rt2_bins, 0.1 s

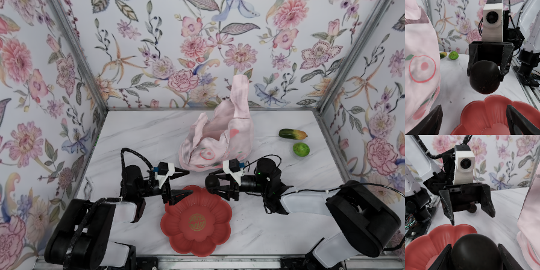R 231 25 172, 10 99 -10, 99 -10 -7, 53. L 236 110 163, 19 -98 -4, -98 -19 7, 75. Camera -135 59 868, 64 0 -77, 0 -100 0

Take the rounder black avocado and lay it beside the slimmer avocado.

0 128 128 128 128 128 128 131 127 118 127 128 127 124 51
